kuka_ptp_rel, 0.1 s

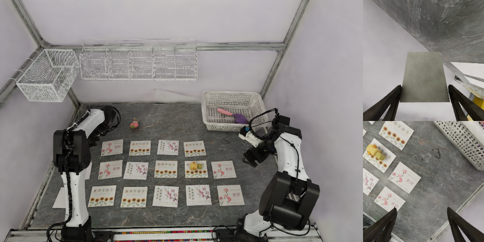R joints -23 89 74 -67 -17 -62, 299 -376 142, 25 22 -94, 64 -76 -1, 91. L joints -3 132 109 -82 -58 33, 412 426 113, -9 86 -51, -74 -40 -54, 88. Camera -109 -56 883, 63 -2 -78, -2 -100 1

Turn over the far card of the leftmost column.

R: GRIP(91.8)
L: PTP_REL {A1 0.25, A2 -0.46, A3 -2.00, A4 2.51, A5 -0.50, A6 11.45}
L: GRIP(85.4)
